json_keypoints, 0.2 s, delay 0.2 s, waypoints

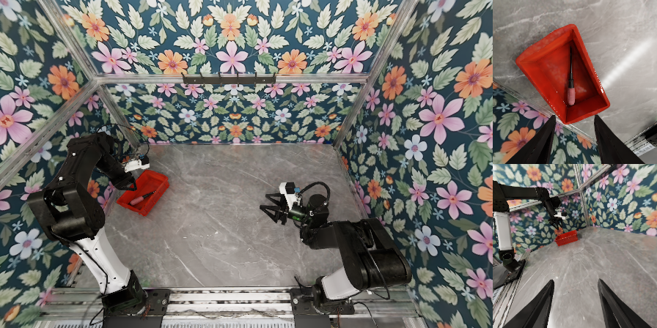R 293 -131 155, 39 92 -6, 87 -39 -30, 58. L 388 416 141, 7 -9 -99, -77 -64 1, 53. Camera -51 -56 804, 63 0 -77, -1 -100 0
{"right": {"points": [246.1, -241.5, 162.8, 259.1, -116.1, 166.9, 327.1, -146.7, 143.6]}, "left": {"points": [380.0, 426.9, 259.9, 360.3, 392.5, 141.0, 415.8, 439.2, 140.4]}}

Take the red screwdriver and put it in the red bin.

{"done": true}
